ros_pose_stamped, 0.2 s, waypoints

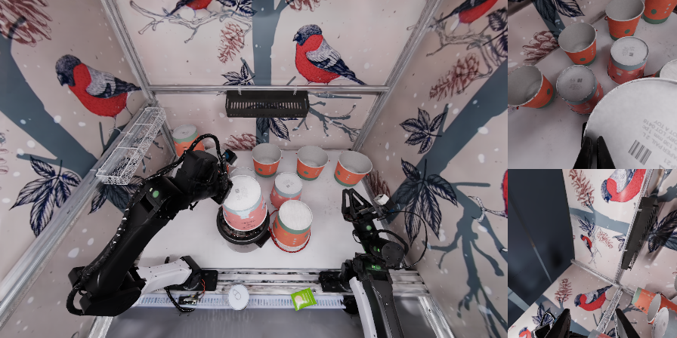R 194 -252 335, 80 35 49, 53 -2 -85, 37. L 218 145 357, 65 -39 -66, -60 -79 -13, 3. Camera -152 55 849, 66 1 -75, 1 -100 0
right_pose: {position: {x: 0.1945, y: -0.2518, z: 0.3347}, orientation: {x: -0.450, y: 0.225, z: -0.554, w: 0.664}}
right_gripper: {position: 0.0373}
left_pose: {position: {x: 0.2180, y: 0.1449, z: 0.3566}, orientation: {x: 0.854, y: -0.316, z: 0.407, w: 0.075}}
left_gripper: {position: 0.0032}

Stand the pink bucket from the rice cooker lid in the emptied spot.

right_pose: {position: {x: 0.2006, y: -0.2455, z: 0.3410}, orientation: {x: -0.452, y: 0.228, z: -0.551, w: 0.664}}
right_gripper: {position: 0.0495}
left_pose: {position: {x: 0.2169, y: 0.1458, z: 0.3753}, orientation: {x: 0.854, y: -0.316, z: 0.406, w: 0.075}}
left_gripper: {position: 0.0013}
